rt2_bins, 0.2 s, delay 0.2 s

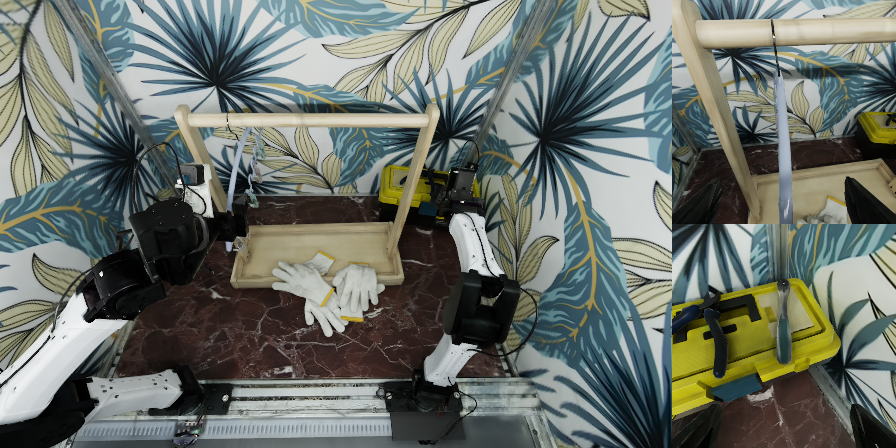R 491 -449 252, 69 -43 -58, -51 -86 2, 90. L 286 155 475, 98 -9 -19, -10 -100 -2, 88. Camera -107 -60 888, 62 -2 -78, -1 -100 2

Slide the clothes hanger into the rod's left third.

0 128 128 128 128 128 128 1 127 128 128 128 128 128 6
